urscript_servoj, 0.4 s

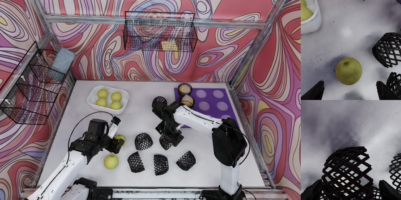R joints 43 114 88 -67 -1 88, 265 -58 75, -4 -2 -100, -71 -70 5, 88. L joints -15 53 32 -31 9 13, 244 210 116, 54 -32 -78, -51 -86 0, 83. Camera -121 54 886, 62 -2 -78, 1 -100 3
servoj([0.7432, 1.9865, 1.5390, -1.1718, -0.0246, 1.5372]) # right
rq_move(18) # right
servoj([-0.2608, 0.9230, 0.5588, -0.5468, 0.1640, 0.2350]) # left
rq_move(33) # left

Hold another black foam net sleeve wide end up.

servoj([0.7411, 1.9871, 1.5318, -1.1254, -0.0202, 1.5354]) # right
rq_move(20) # right
rq_move(31) # left
